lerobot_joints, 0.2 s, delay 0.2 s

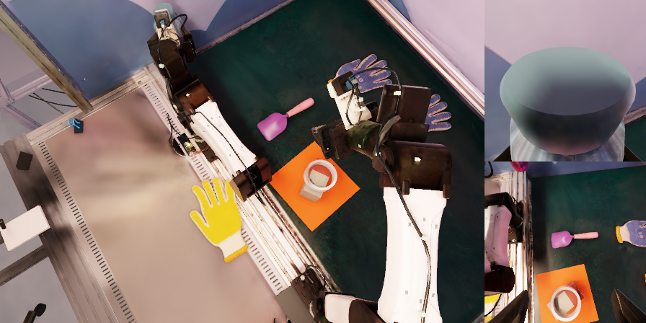R joints 53 93 106 -67 -19 -26, 204 38 310, 9 64 -76, 99 -12 2, 86. L joints 95 7 18 -22 25 4, 58 517 210, 37 91 -17, 93 -37 2, 71. Camera -103 -73 898, 16 24 -96, 83 -56 0
{"right_j1.pos": 53.2, "right_j2.pos": 93.0, "right_j3.pos": 106.1, "right_j4.pos": -67.1, "right_j5.pos": -19.4, "right_j6.pos": -25.6, "right_grip.pos": 87, "left_j1.pos": 95.2, "left_j2.pos": 7.2, "left_j3.pos": 18.1, "left_j4.pos": -21.8, "left_j5.pos": 25.2, "left_j6.pos": 3.8, "left_grip.pos": 72}

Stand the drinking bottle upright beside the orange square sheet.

{"right_j1.pos": 52.7, "right_j2.pos": 97.9, "right_j3.pos": 113.6, "right_j4.pos": -73.0, "right_j5.pos": -27.8, "right_j6.pos": -33.7, "right_grip.pos": 86, "left_j1.pos": 84.8, "left_j2.pos": 5.2, "left_j3.pos": 17.4, "left_j4.pos": -23.8, "left_j5.pos": 30.1, "left_j6.pos": 5.4, "left_grip.pos": 59}
